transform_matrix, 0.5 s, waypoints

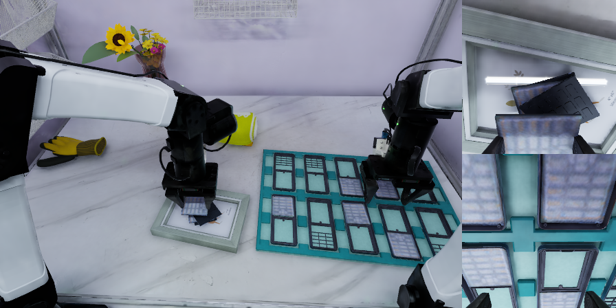R 257 -334 59, -11 -1 -99, -7 -100 2, 69. L 234 74 59, -3 1 -100, 0 -100 -1, 51. Camera -148 -32 558, 73 5 -68, 5 -100 -2
right matrix: 0.991 -0.074 -0.114 0.257 -0.075 -0.997 -0.010 -0.334 -0.113 0.018 -0.993 0.059; gripper: 0.069
left matrix: 1.000 0.000 -0.026 0.234 0.001 -1.000 0.012 0.074 -0.026 -0.012 -1.000 0.059; gripper: 0.051

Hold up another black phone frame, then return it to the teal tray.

right matrix: 0.929 -0.096 0.358 0.292 -0.092 -0.995 -0.028 -0.269 0.360 -0.007 -0.933 0.065; gripper: 0.070
left matrix: 0.951 -0.310 -0.010 0.224 -0.310 -0.951 -0.005 0.076 -0.008 0.008 -1.000 0.104; gripper: 0.048
